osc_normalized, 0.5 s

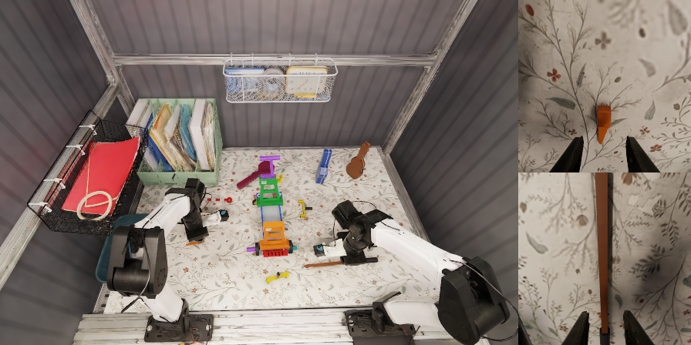R 186 -226 64, 0 1 -100, 100 5 0, 30. L 281 274 59, 0 0 -100, -94 -33 0, 37. Camera -107 67 894, 63 -1 -78, -2 -100 0

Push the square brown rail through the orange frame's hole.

[0.038, 0.029, -0.148, -0.021, -0.170, 0.009, 0.33, 0.000, 0.000, 0.000, 0.000, 0.000, 0.000, 0.15]
